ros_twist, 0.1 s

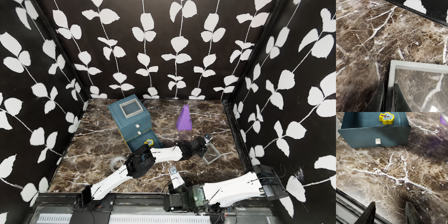R 88 -97 100, 64 32 -70, 45 -89 1, 44. L 325 -305 18, 49 -65 -58, -79 -62 3, 15. Camera -124 -57 904, 64 -1 -77, 1 -100 2

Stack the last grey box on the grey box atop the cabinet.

right_twist: {linear: {x: 0.000, y: 0.000, z: 0.000}, angular: {x: 0.00, y: 0.00, z: 0.00}}
right_gripper: {position: 0.044}
left_twist: {linear: {x: -0.001, y: 0.004, z: 0.009}, angular: {x: 0.09, y: 0.04, z: -0.02}}
left_gripper: {position: 0.000}
